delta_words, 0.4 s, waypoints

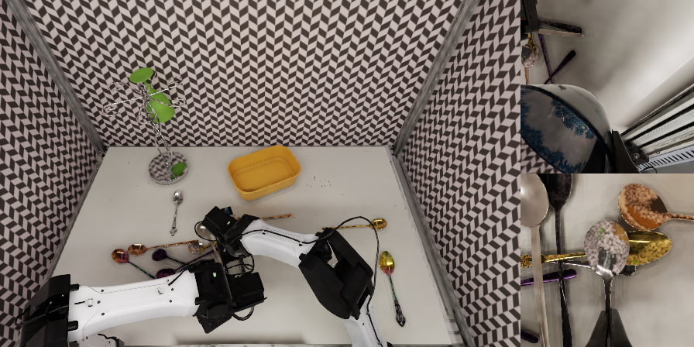R -71 858 392, -9 95 31, 94 -2 34, 5. L -132 780 215, -22 95 23, 51 32 -80, 5. Camera 889, 0 78 62, 100 0 0

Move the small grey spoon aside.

R right 74 up 32 away 17 tipaway 3 ccw 3 tipleft 3 close 5 L right 84 up 7 tipaway 3 ccw 2 tipright 2 close 5
